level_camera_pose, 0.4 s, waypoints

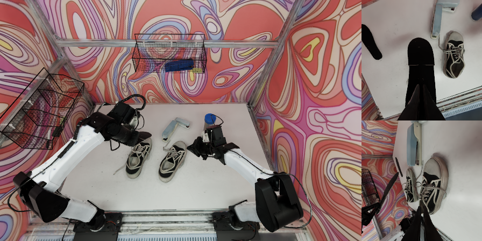R 45 737 419, -69 63 36, 56 77 -29, 3. L -219 643 410, 9 93 36, 94 3 -33, 6. Camera 873, 0 78 63, 100 0 0
R511684355431563536556577471003 L445661352509593536594503467006

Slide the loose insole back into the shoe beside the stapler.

L451653342509596528593502462000
